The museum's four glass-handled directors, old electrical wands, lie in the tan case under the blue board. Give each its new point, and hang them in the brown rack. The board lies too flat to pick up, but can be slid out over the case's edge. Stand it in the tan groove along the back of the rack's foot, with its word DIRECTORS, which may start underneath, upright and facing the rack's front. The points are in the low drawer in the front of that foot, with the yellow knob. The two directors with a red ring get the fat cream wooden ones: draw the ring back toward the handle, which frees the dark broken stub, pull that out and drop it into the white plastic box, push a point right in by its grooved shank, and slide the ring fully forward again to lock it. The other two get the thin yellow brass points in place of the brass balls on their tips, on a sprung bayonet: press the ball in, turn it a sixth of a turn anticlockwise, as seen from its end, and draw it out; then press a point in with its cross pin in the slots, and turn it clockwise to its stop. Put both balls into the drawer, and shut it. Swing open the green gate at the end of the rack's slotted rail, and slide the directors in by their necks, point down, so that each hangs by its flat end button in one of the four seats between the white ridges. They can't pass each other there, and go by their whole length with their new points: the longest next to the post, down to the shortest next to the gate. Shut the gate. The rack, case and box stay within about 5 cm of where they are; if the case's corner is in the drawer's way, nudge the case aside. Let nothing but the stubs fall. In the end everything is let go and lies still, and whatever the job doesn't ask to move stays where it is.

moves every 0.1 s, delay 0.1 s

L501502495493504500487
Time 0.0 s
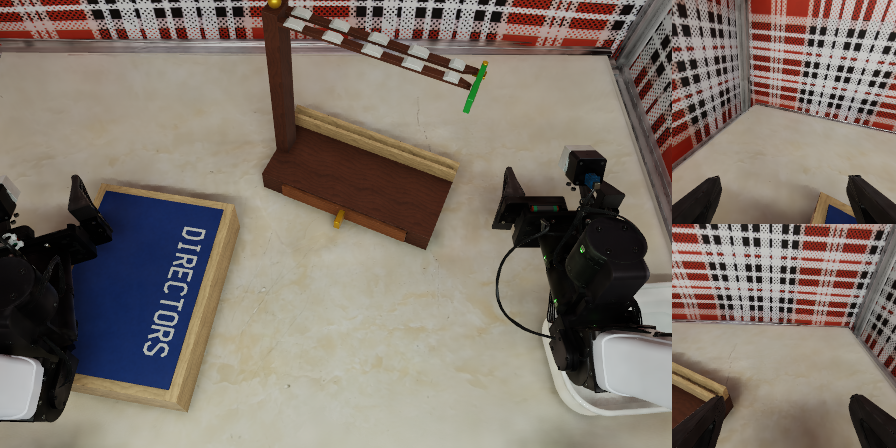C563 R573651349502517599600495499087 L413651340471506595595492530087

L502505491486508501487
L504506487480512501480
L505516485474514501487
L508530486468516502481
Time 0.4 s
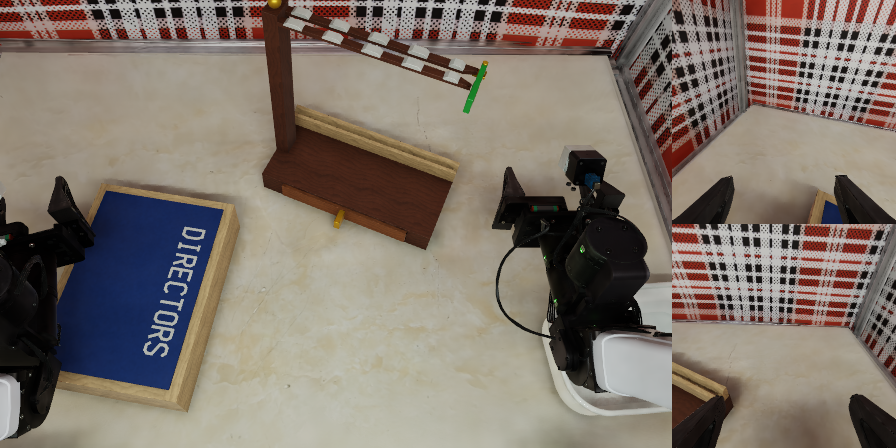C563 R573651349502517599600495499087 L412646337477513596597494524063

L510535485465517502487
L511535483465517501480
L511531481466517501486
L511527479468517501480
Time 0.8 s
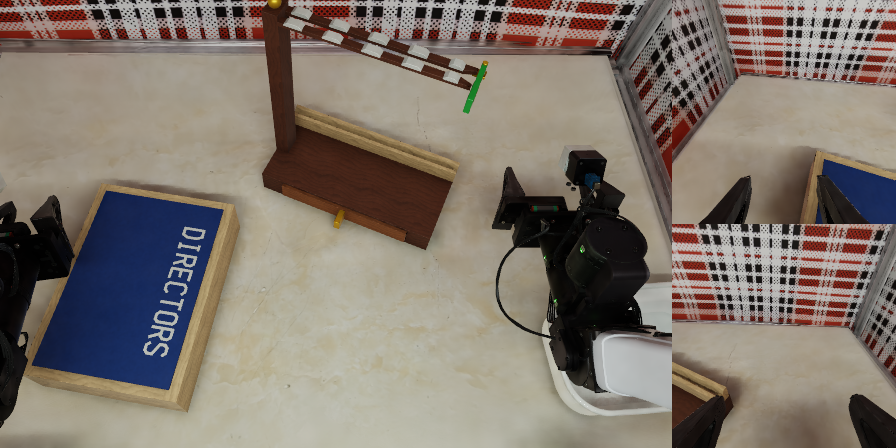C563 R573651349502517599600495499087 L413651334487536592599500514041

L510524478470517501487
L510521477472517500481
L510518477473517500487
L510519478474516500481
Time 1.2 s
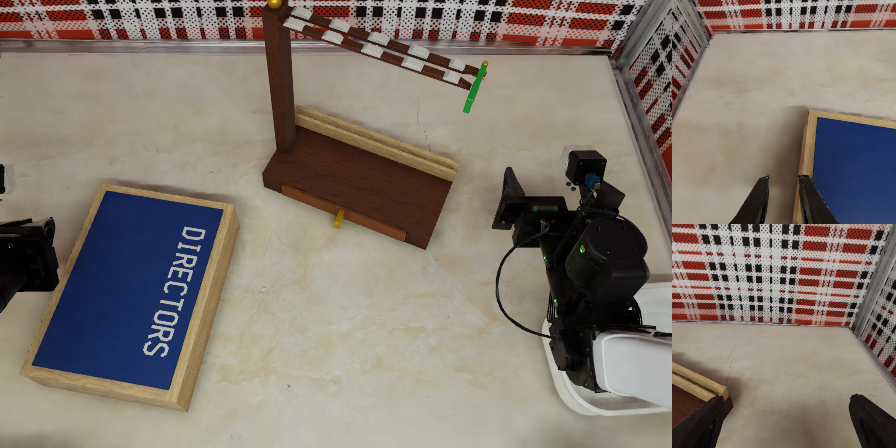C563 R573651349502517599600495499087 L414656329500562579600502498013

L510520478476516500488
L508516481482512499500
L506514486489508499500
L505511491494505499500
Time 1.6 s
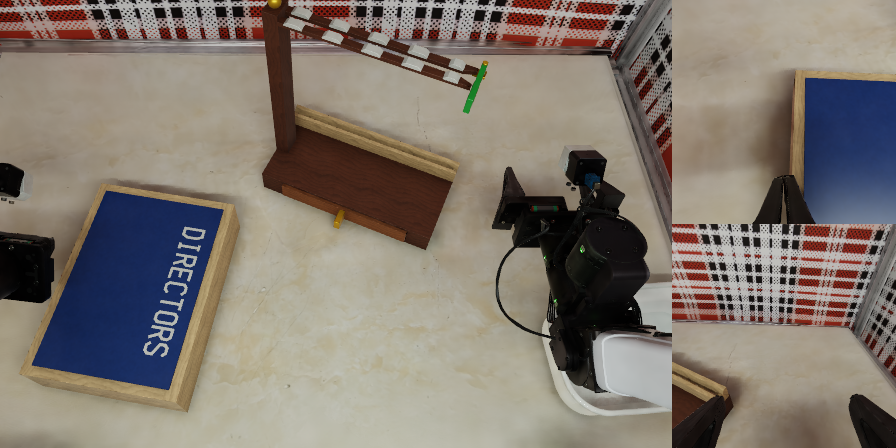C563 R573651349502517599600495499087 L416661325507575566599501488000

L504509495496504499500
L503510496497503499500
L503511496497503499500
L503512495498503499500
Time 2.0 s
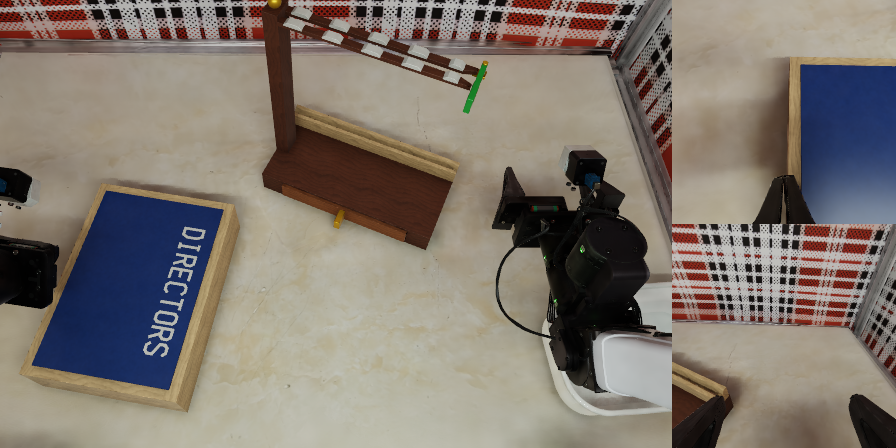C563 R573651349502517599600495499087 L416663324509578563599501485000

L502511496498502499500
L502508497
L501504499
L501502499
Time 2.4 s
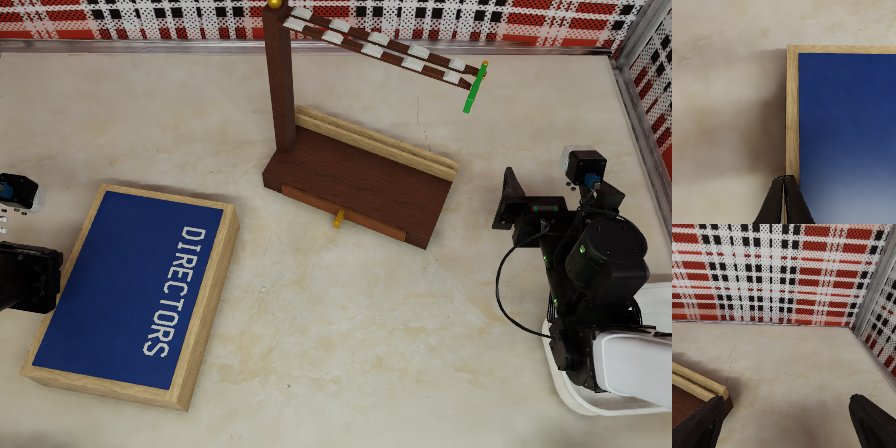C563 R573651349502517599600495499087 L417666323510579561599500484000

L501503499
L502503498
L502503498
L501502498
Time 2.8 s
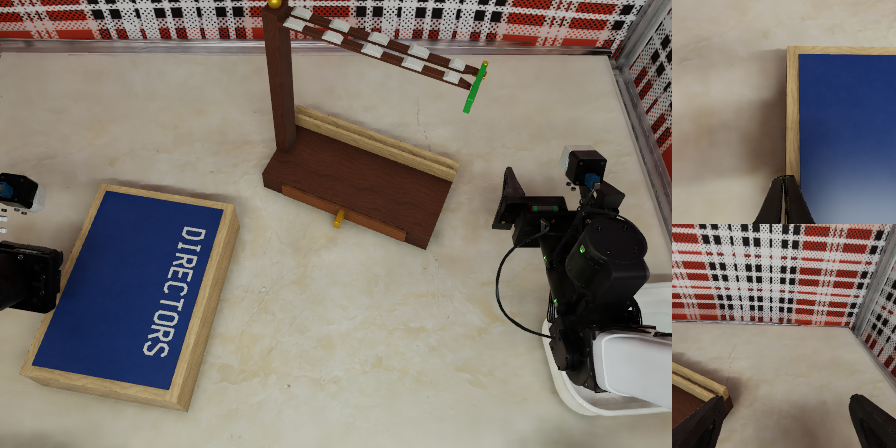C563 R573651349502517599600495499087 L417666323510579561599500484000

hold
hold
hold
hold
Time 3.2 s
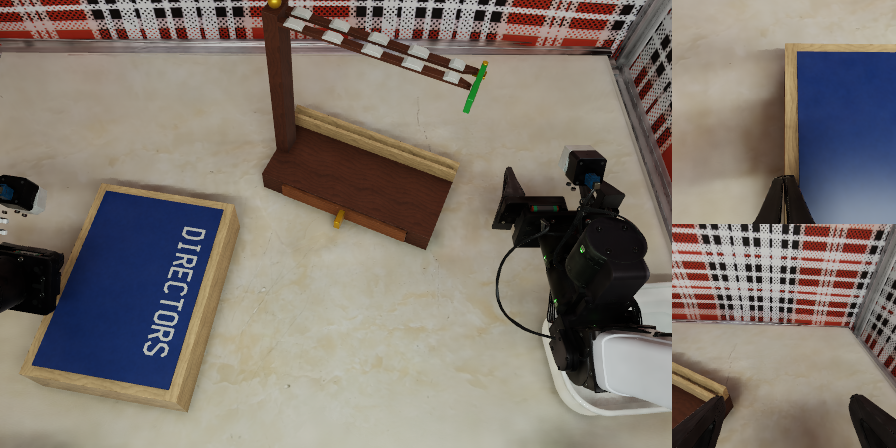C563 R573651349502517599600495499087 L417666323511578561599500483000

L500504500
L500507500
L500508500
L499507501
L499505502
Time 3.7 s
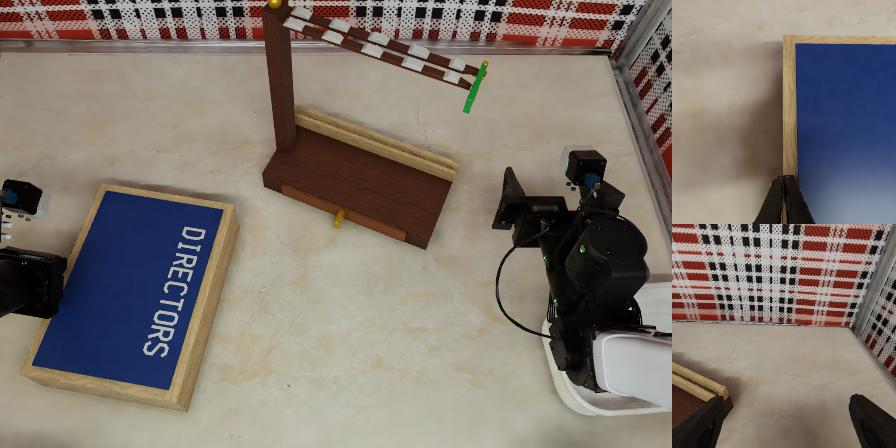C563 R573651349502517599600495499087 L417668323511579560599499483000

L499504502
L499504502
L499503502
L499503502
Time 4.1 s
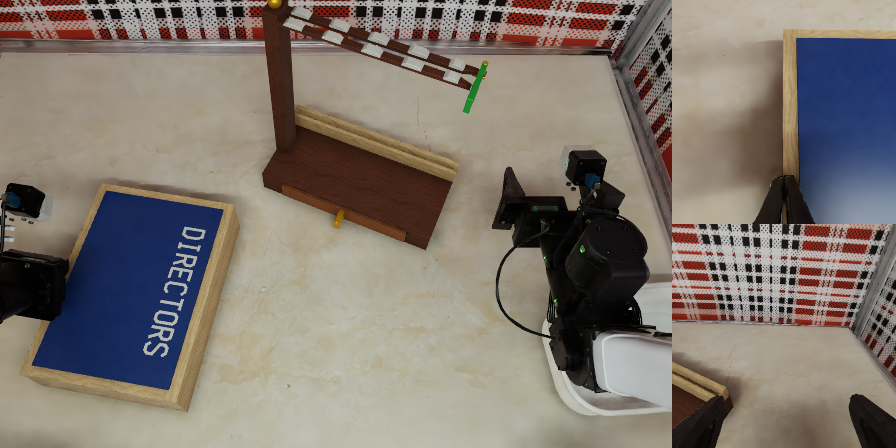C563 R573651349502517599600495499087 L417670323511579560599499483000

L499503502
L499504501
L499505500
L500506499
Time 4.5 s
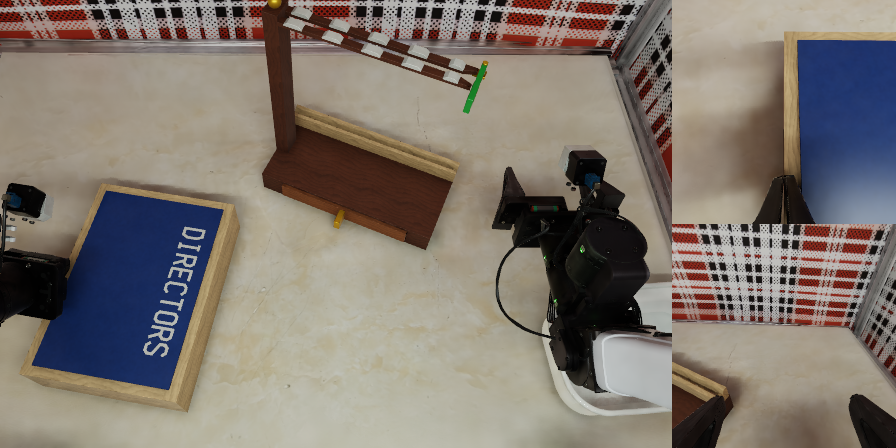C563 R573651349502517599600495499087 L417670323511578562599500483000

L500500500500500500500
L500500500
hold
hold
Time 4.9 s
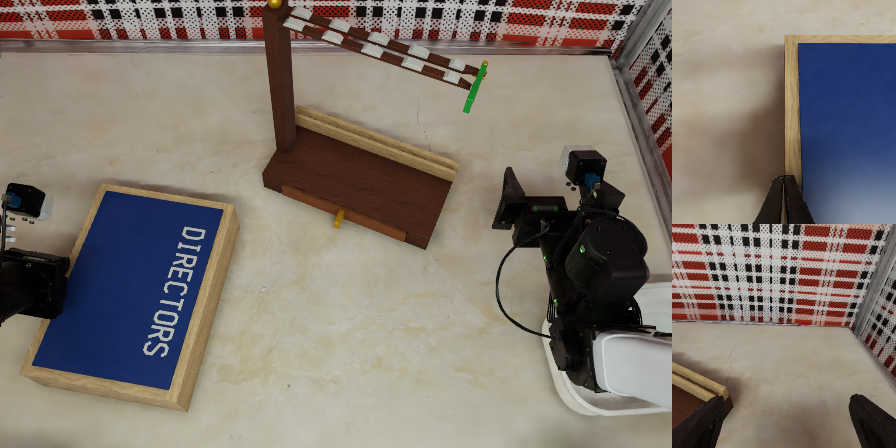C563 R573651349502517599600495499087 L417670324511577563599500483000

L507501497
L513501494497500500500
L518501493
L522502491
L520502491498497500500
L519503491498496500500
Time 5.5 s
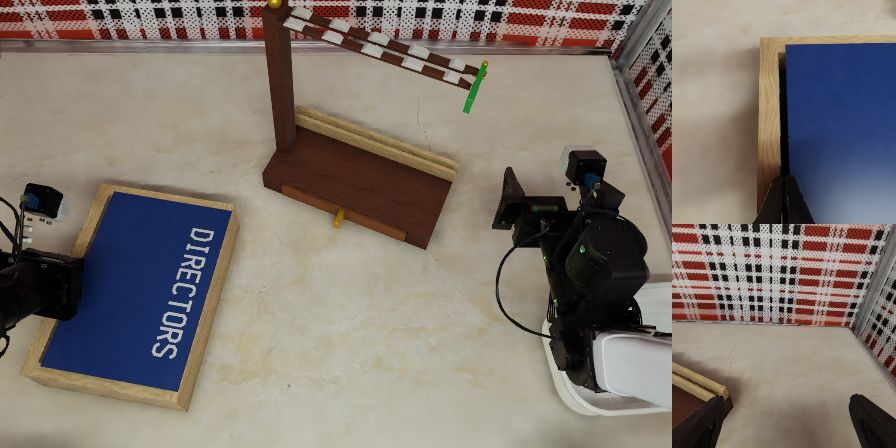C563 R573651349502517599600495499087 L424670323513578562598500479000

L518502492498496500500
L517502492498496500500
L510501494498495500500
L503501495499495501500
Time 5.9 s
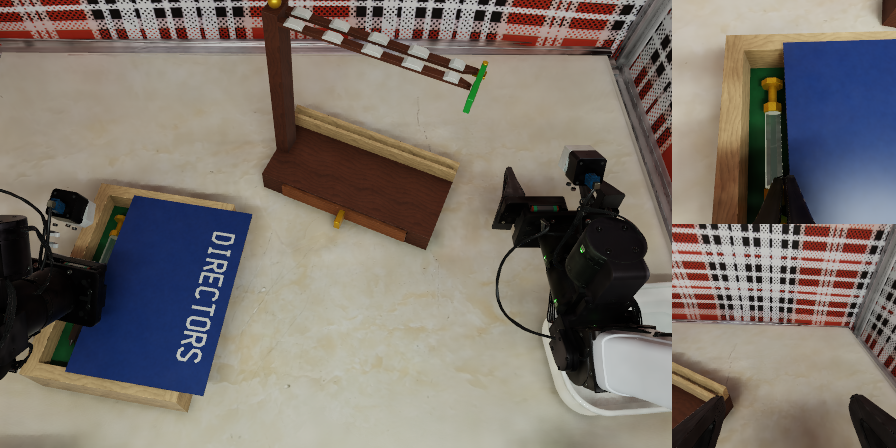C563 R573651349502517599600495499087 L430670321514578561598499479000

L498502497499495501500
L498501497499496501500
L498500498
L499500498
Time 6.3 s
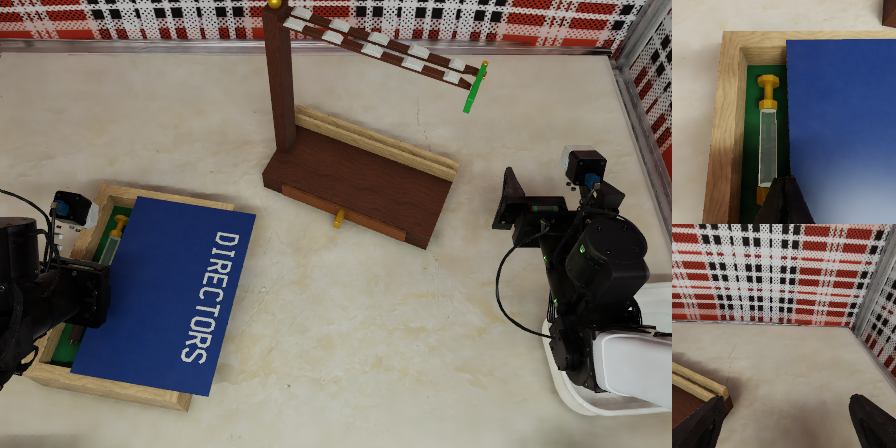C563 R573651349502517599600495499087 L430671321512578561598499482000

L498492498
L497485499
L496478500
L495471504
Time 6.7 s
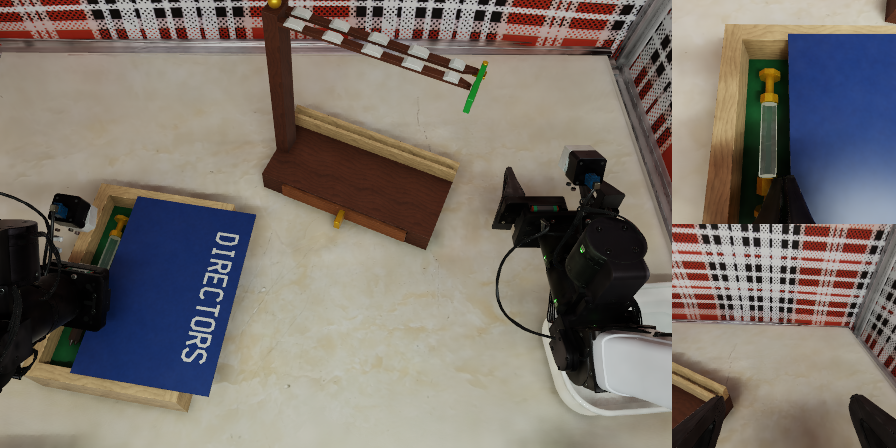C563 R573651349502517599600495499087 L430669319511579560598499483000

L496476505
L497485504
L496493502
L496494503
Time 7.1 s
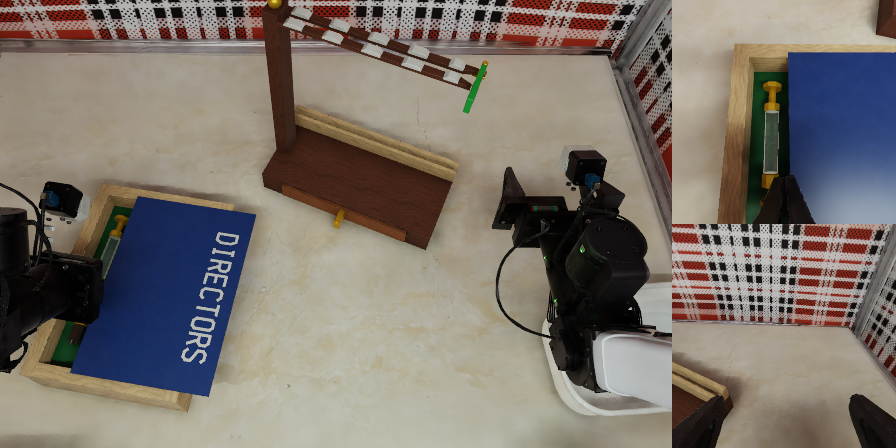C563 R573651349502517599600495499087 L430665320511579560599499483000

L497492504
L497492505
L498492505
L499494504
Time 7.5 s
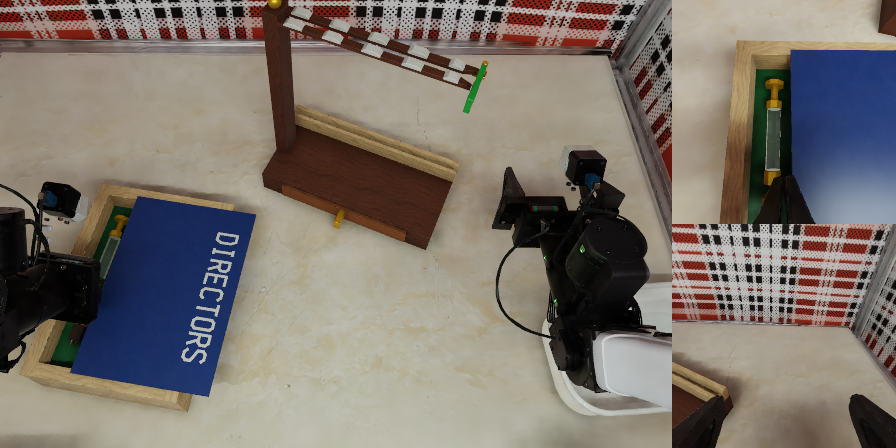C563 R573651349502517599600495499087 L429664320510579560599499484000

L500497502
hold
hold
hold
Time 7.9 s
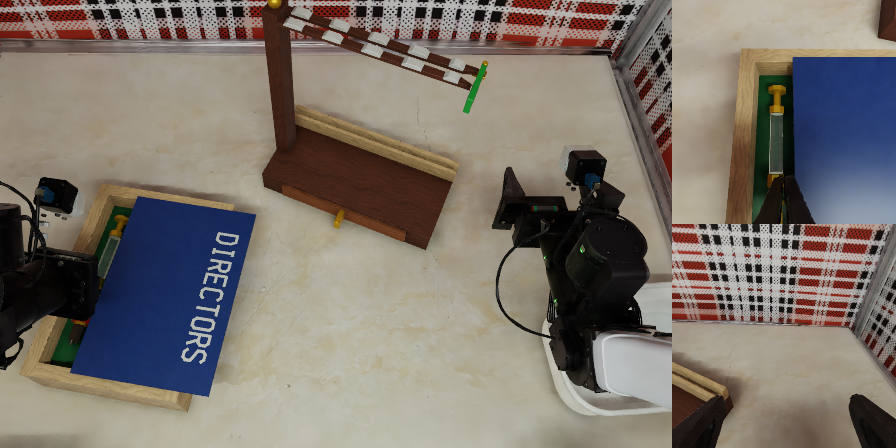C563 R573651349502517599600495499087 L429663321510579561599500483000

L507482498501502504514
L514464495502503508507
L525454490504505515509
L530457484505505520500
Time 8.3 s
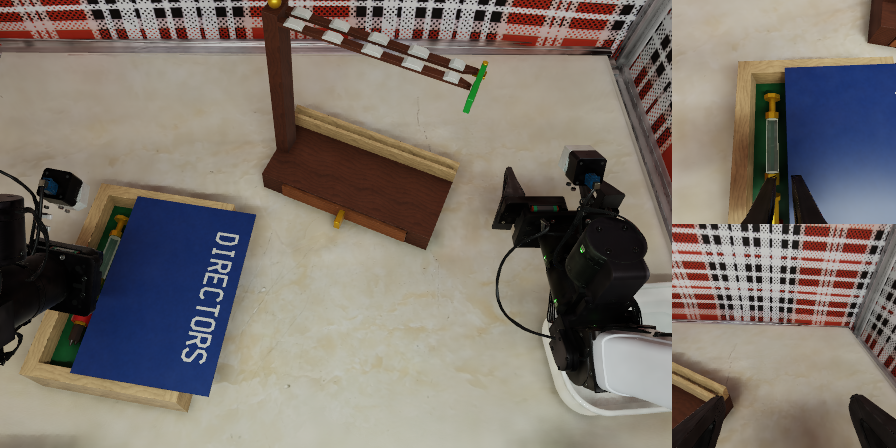C563 R573651349502517599600495499087 L434653321510576564597507477008

L529476481504502523511
L524490483504499525508
L509498490503495520505
L510501497506494519506
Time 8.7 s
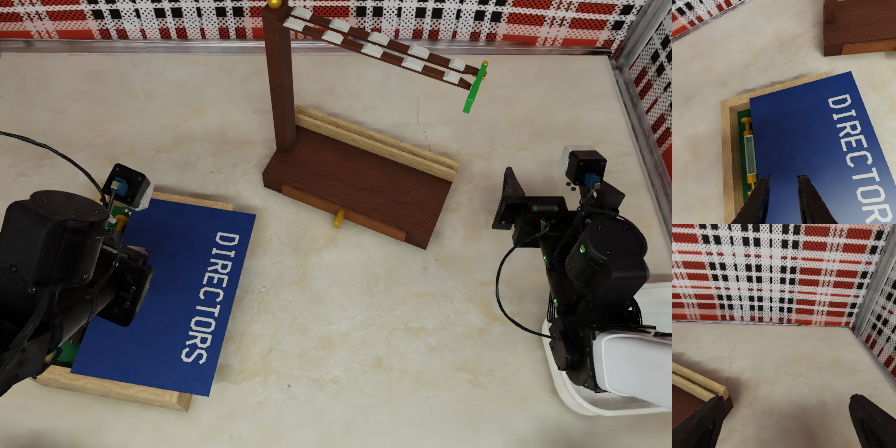C563 R573651349502517599600495499087 L450646316504574567589527464019

L515501502510495519505
L518500502510498516500
L522501505512499514505
L524500509515498513505
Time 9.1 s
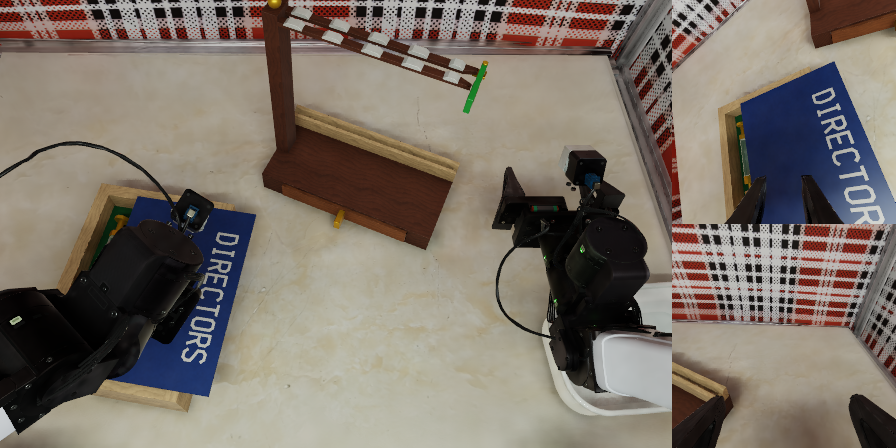C563 R573651349502517599600495499087 L456648315494571570583543463024

L526501510515499512500
L531503510516500512506
L531503511517500512506
L529501510516500510500
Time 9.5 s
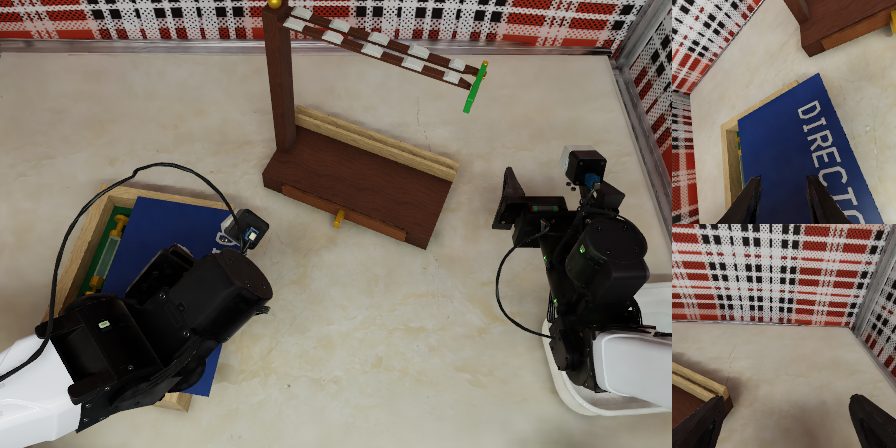C563 R573651349502517599600495499087 L467652316487562577572560464033

L529505509516499512500
L530506509517498513500
L523504507514497511500
L518508505513494512500
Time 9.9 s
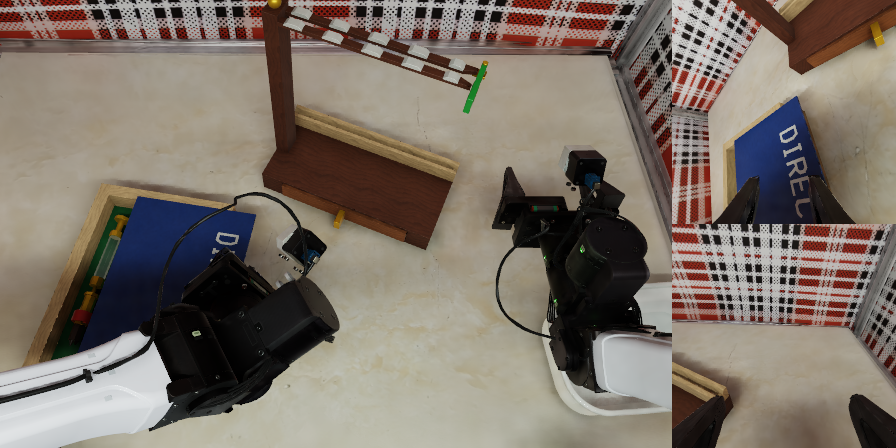C563 R573651349502517599600495499087 L478658318482553583561572467033

L514510504513491514500
L513518502513487517500
L505526499511485520500
L493516497509487515500
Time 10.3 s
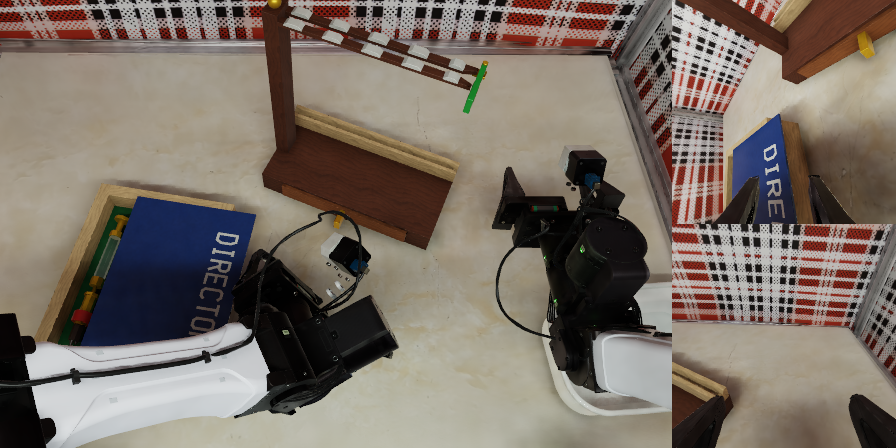C563 R573651349502517599600495499087 L487665321469544584554581478033

L485511499509489513500
L483506501509491512500
L488506504508493512500
L486507505506496511500
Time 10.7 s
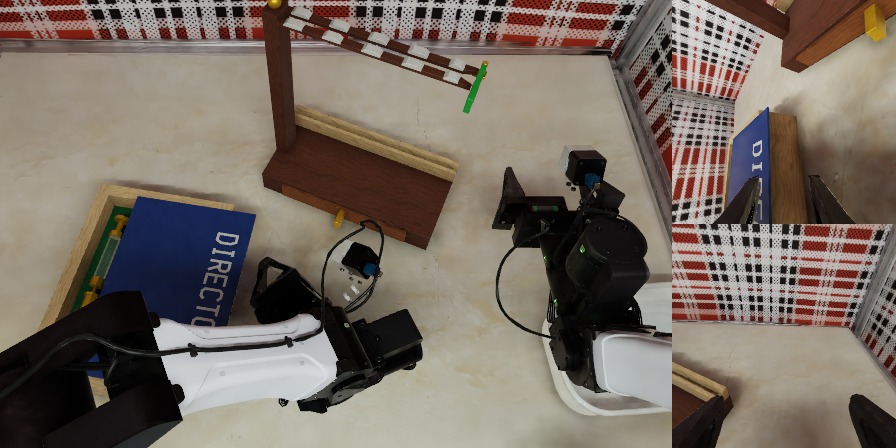C563 R573651349502517599600495499087 L486669321458538582550585486033

L483503506505498509500
L483500508505499507500
L485502507504500507500
L487501506504500507500
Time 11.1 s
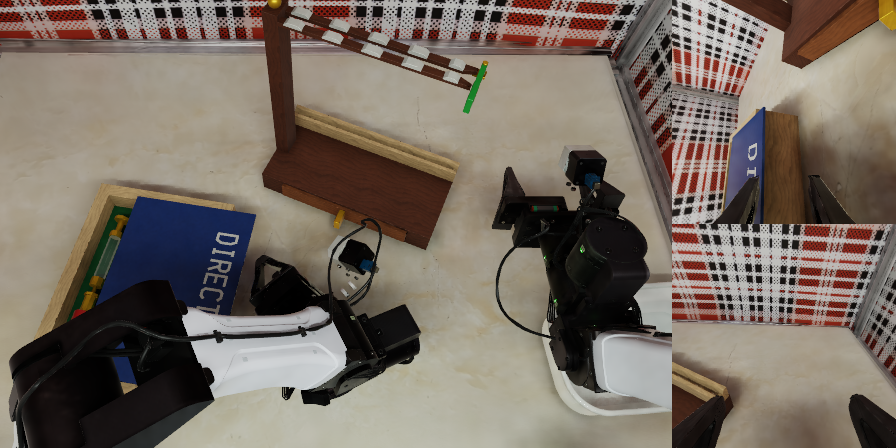C563 R573651349502517599600495499087 L484672324454536581548587488033

L489500505504501507500
L488500506504501507500
L488500504503501507500
L490497502504500506500
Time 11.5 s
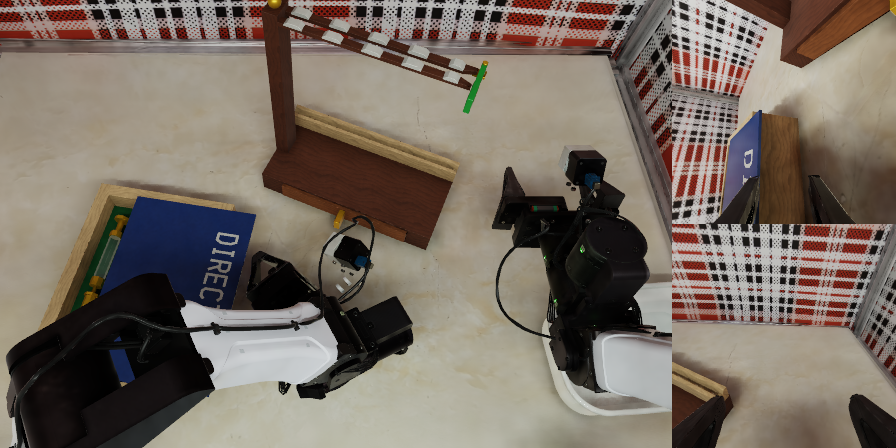C563 R573651349502517599600495499087 L482673326454535582547588488033

L492495500504500505500
L492494498504500505500
L492495498504500505500
L492495498504500506500
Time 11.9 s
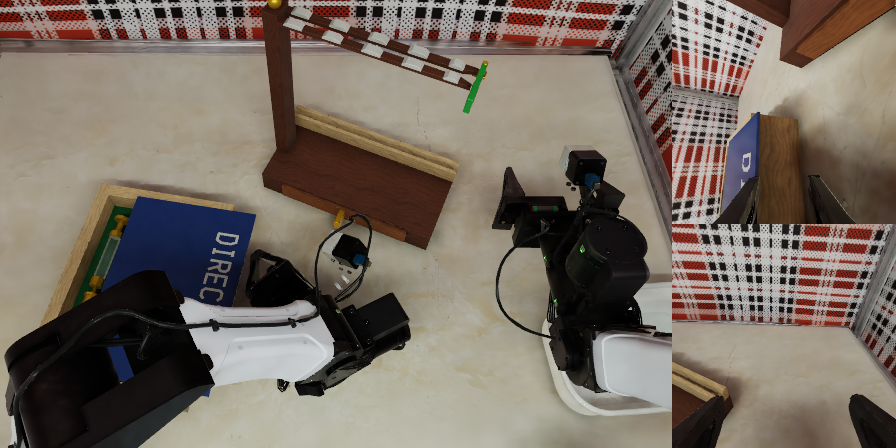C563 R573651349502517599600495499087 L482674327454535582546588489033

L493496498503500505500
L495497498502500504500
L496498498
L498499498
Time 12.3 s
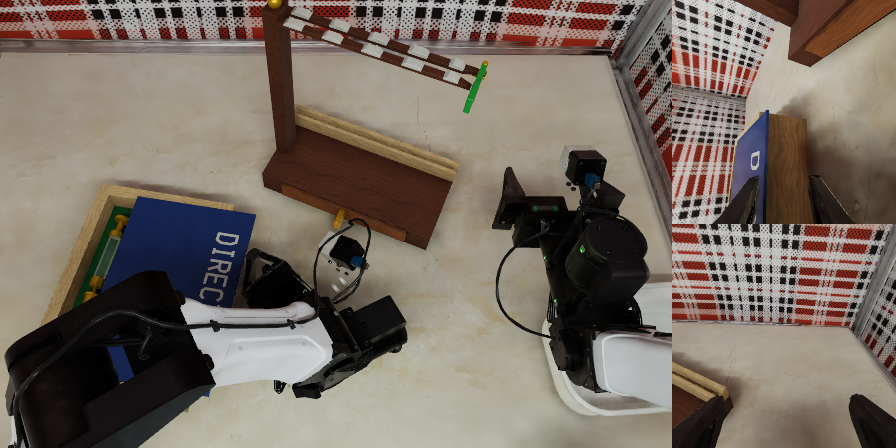C563 R573651349502517599600495499087 L480672327453531583543590491033

L499500498
hold
hold
hold
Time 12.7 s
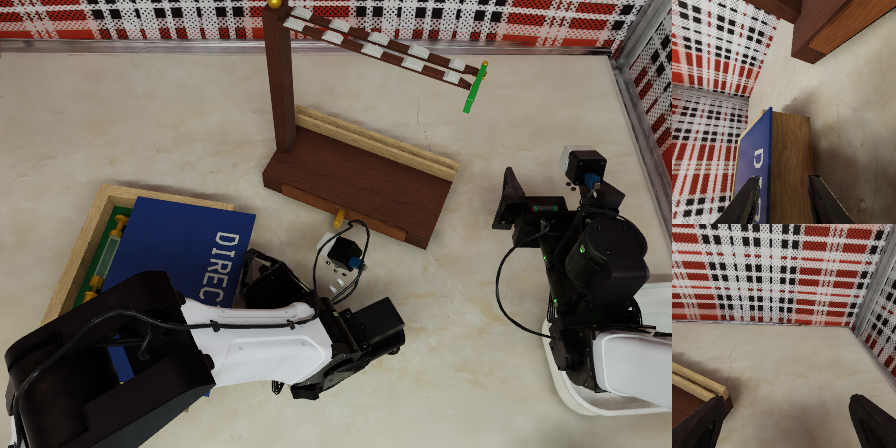C563 R573651349502517599600495499087 L480672326452530583542590492033

hold
L495501508
L490501516
L486500524
L487496532500500497500
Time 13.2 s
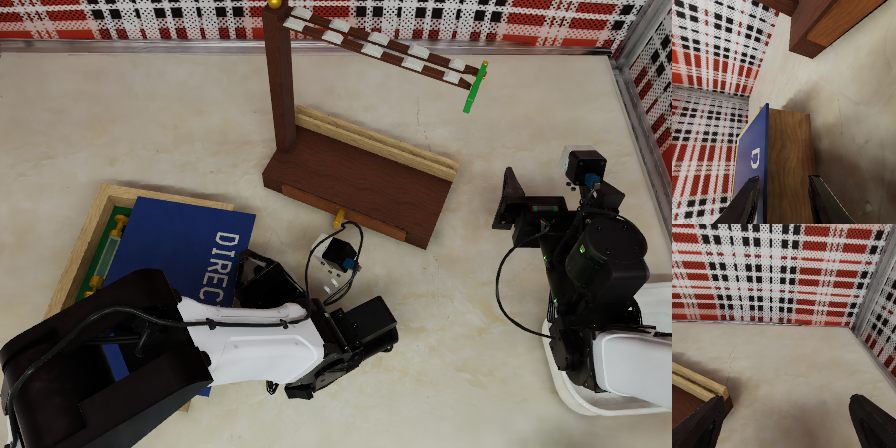C563 R573651349502517599600495499087 L476674328451530582540591490033

L492494533501501496500
L497495531501502495500
L501497526501503496500
L503498522500504495500
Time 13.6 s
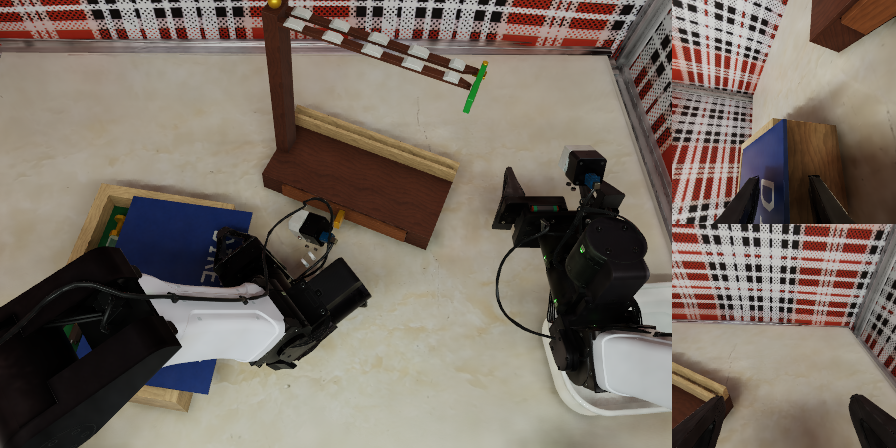C563 R573651349502517599600495499087 L470673336448529581539592492033

L505498516500504495500
L506498511500504495500
L508498508500503495500
L508498506500503495500
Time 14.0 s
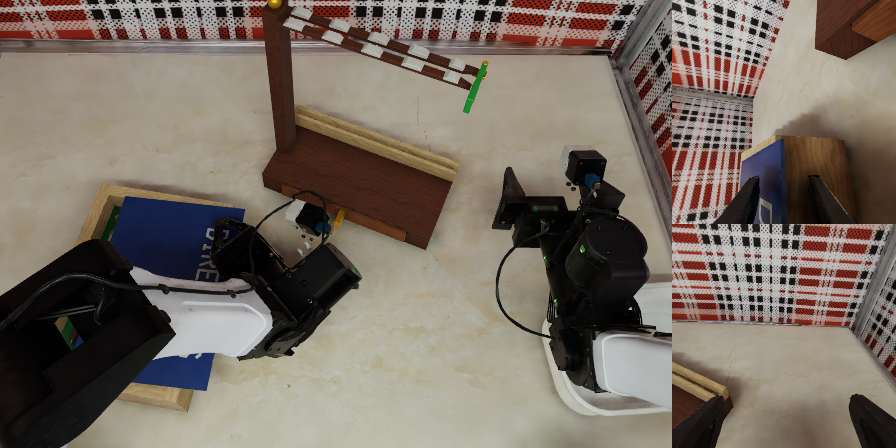C563 R573651349502517599600495499087 L469673339449528581538592492033

L505490506500502495500
L503481506500502495500
L500474505500502495500
L499472504500501497500
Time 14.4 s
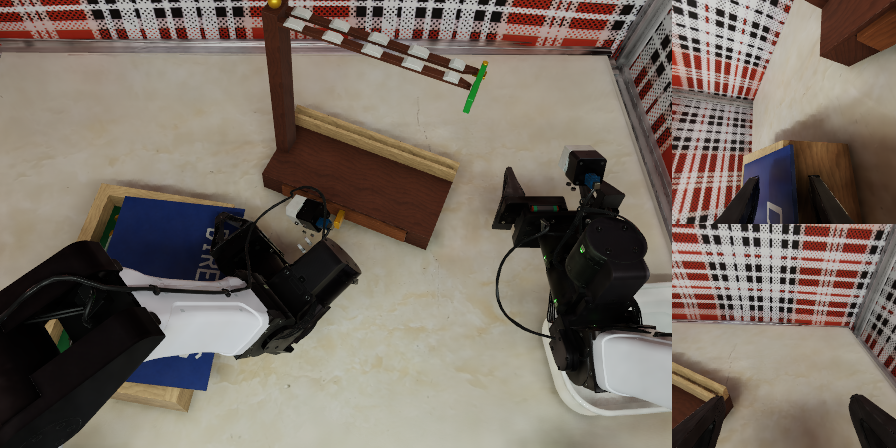C563 R573651349502517599600495499087 L469669340451529582541591492033

L497474503
L497476503
L497474504
L498471504
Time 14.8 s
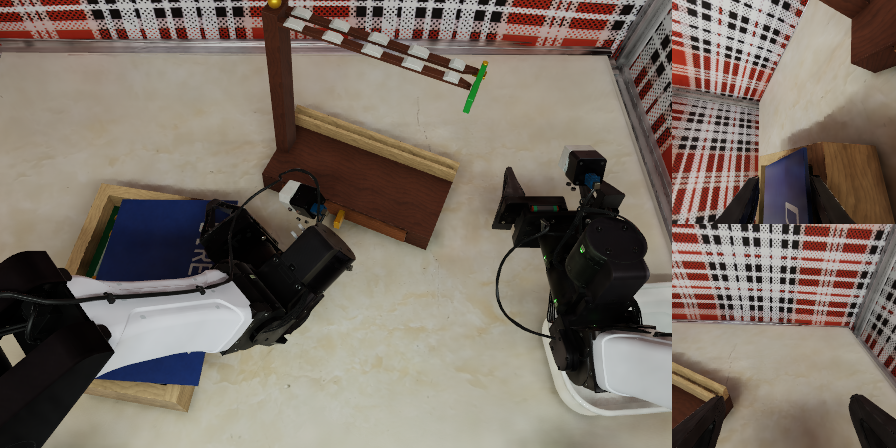C563 R573651349502517599600495499087 L467662340451530582541591492033

L501477505
L503485505
L504493505
L505496504
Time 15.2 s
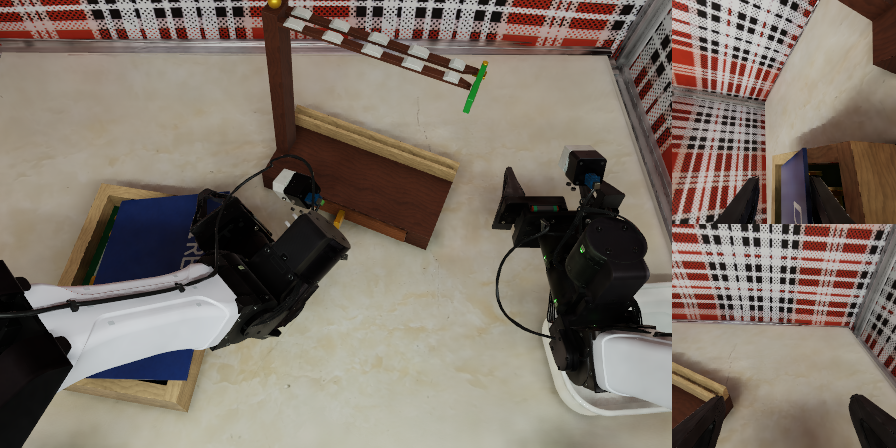C563 R573651349502517599600495499087 L466657340451530582540591491033

L505495505500501497467
L505495505500501497467
L504495505500501497487
L504497503500501497500
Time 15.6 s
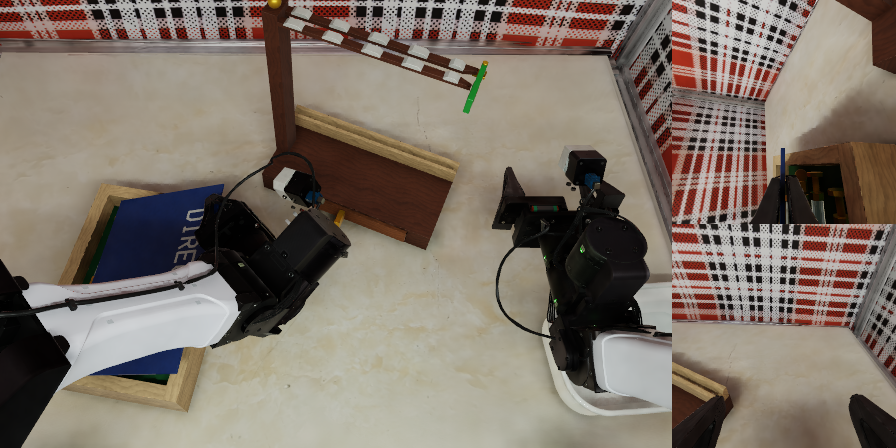C563 R573651349502517599600495499087 L466656341451530582540591491003

L503498501
L503498501
L503498501
L503498501
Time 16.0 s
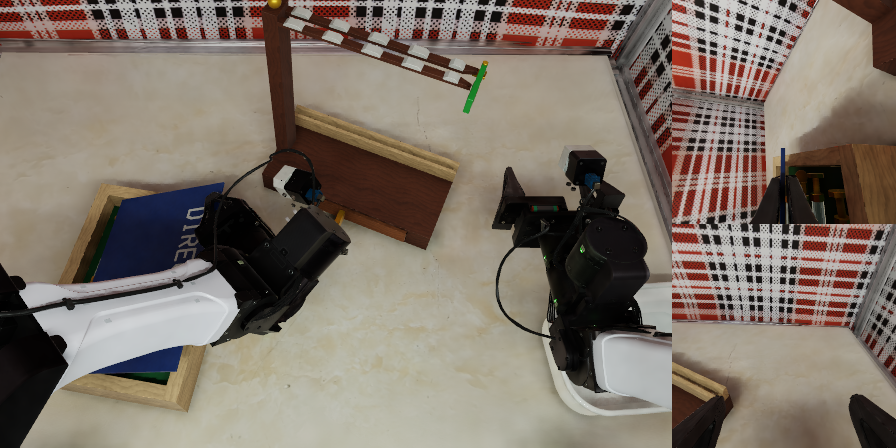C563 R573651349502517599600495499087 L466656341451531582541591490003

L503499501
L503499501
L503499501
L503499501
L503499501
L503499501
L502499501
L502499502
L502499502
L502499501
L502499501
L502499501
L501499501
L501499501
L501489501
L501479501
R485498499501497501495 L500469502
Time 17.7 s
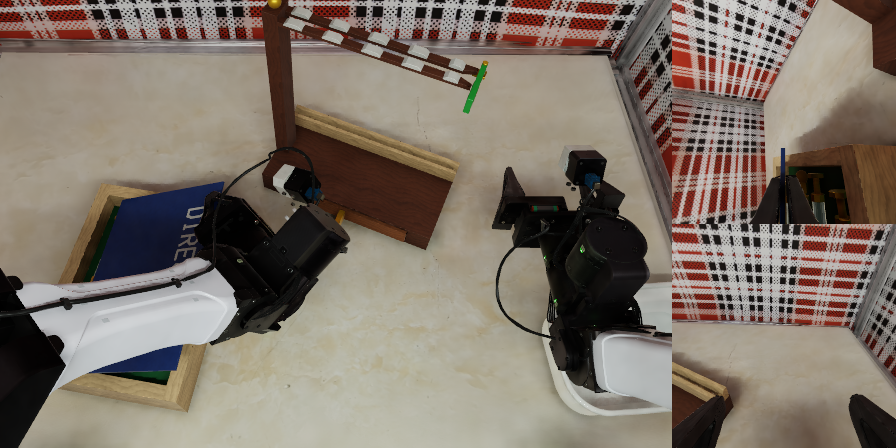C563 R573651349502517599600495499087 L466655341452532582542590489003

R470496497502493501495 L498462502502499499498
R458495496503490502500 L493463500
R456493495503490502494 L479476499499495504498
R458491495504491503494 L469488500497492505498
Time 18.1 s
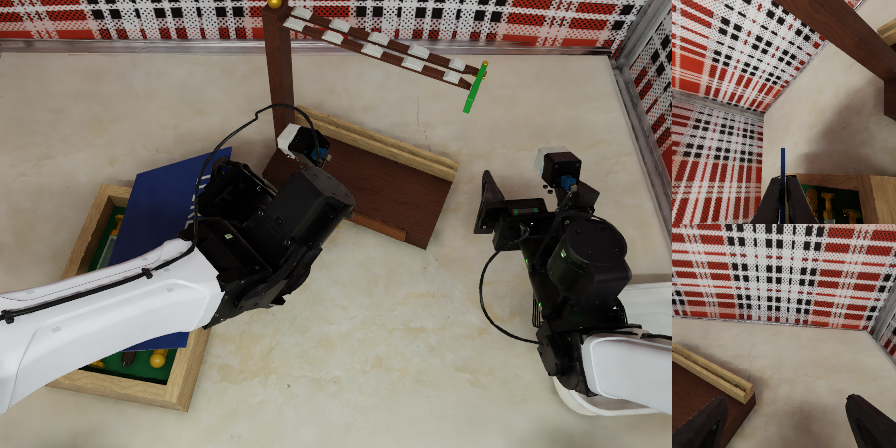C563 R561651348491516598599495510080 L471639345458531585555584496003

R460491495504492503500 L462494504497490505498
R460489496505492504494 L459493508498489502498
R459488498505492504494 L460491509499489499498
R459486499506492504500 L462489509500489497498
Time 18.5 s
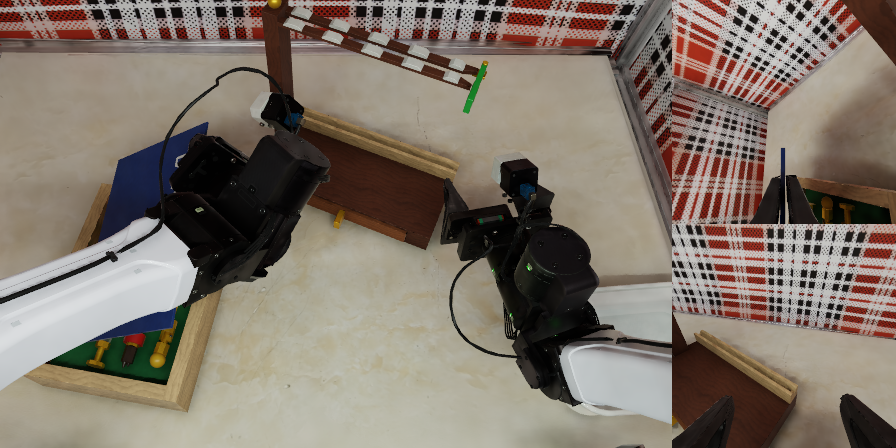C563 R548651346481515597598496520073 L463635349454532583560580502003

R458484499506492504494 L463489509501488496498
R458485498506492505495 L463491509500488495498
R458485498506492505500 L463494508500488495498
R458486498505492505494 L463495508499488495498
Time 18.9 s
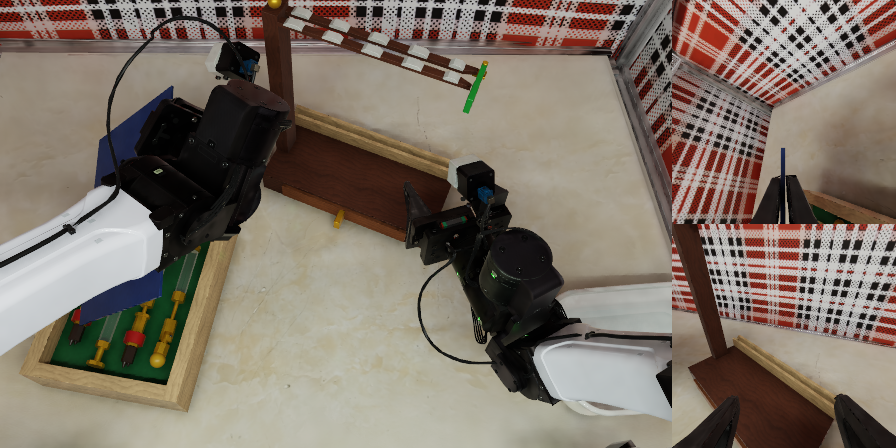C563 R534649344470512595595497531067 L455627355451533581569571514003

R457485498505492505494 L463495508499489495498
R457485498505492505500 L465495508499489495498
R457486498505492505494 L466497507499489494498
R457488497505491504494 L468500507498488494498
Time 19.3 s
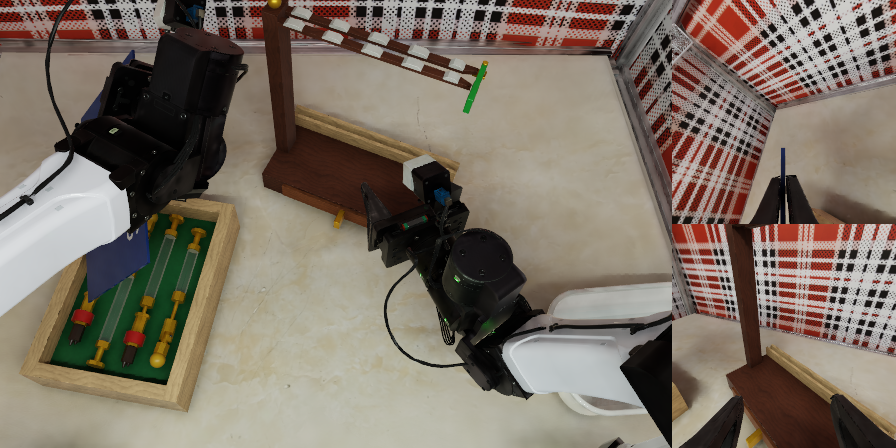C563 R519646343459508591591498541060 L446620361448533579576559526003

R457488497505491504500 L469503507498488494498
R456487496505491504495 L470507507497488495498
R455487496505490504495 L471514508496488495498
R455487495505490504500 L473518508495488496498
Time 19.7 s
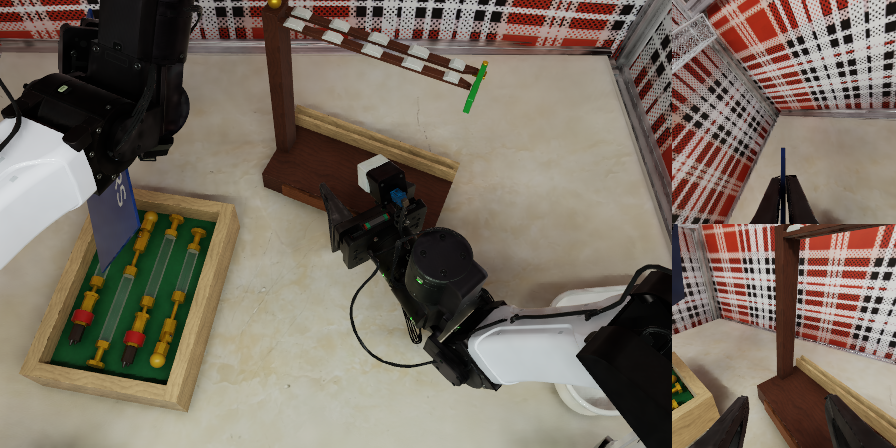C563 R503644341449503586586499551051 L437610366445533577581542540003

R455489495504489504494 L474519508495488495498
R454490494504489503494 L475517507496488495498
R453490494504488503500 L475517506497488495498
R452490493504488503494 L477518505497487495498
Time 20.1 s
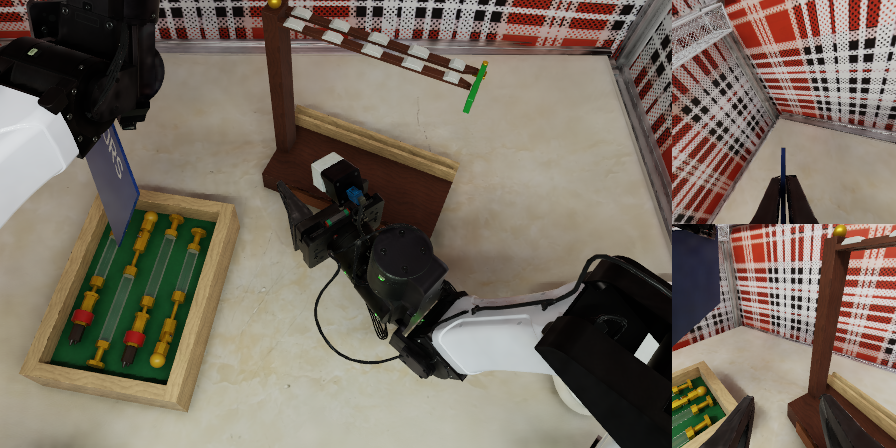C563 R489642340440499580580500560045 L431605371443534575582529550003

R452492493504488503494 L478519504498487495498
R453493492504488502500 L479520504498486495498
R455495493504488502495 L480521503498486496498
R459495494503490501495 L480521502497486496498
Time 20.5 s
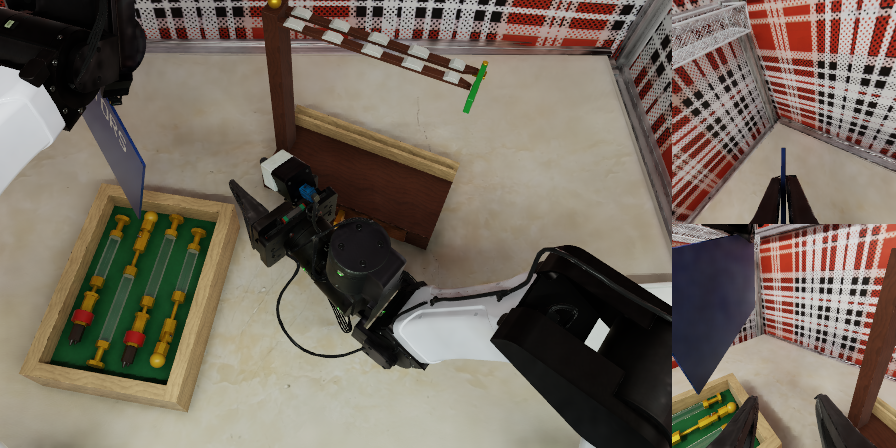C563 R475639339432495573573500568038 L426602374440533573579514559003

R464497495503491501500 L482523500497487498498
R470498495502492500500 L482524498495488499498
R479502496501494499500 L485526497493489502498
R482504499501496498500 L484524498493489502498
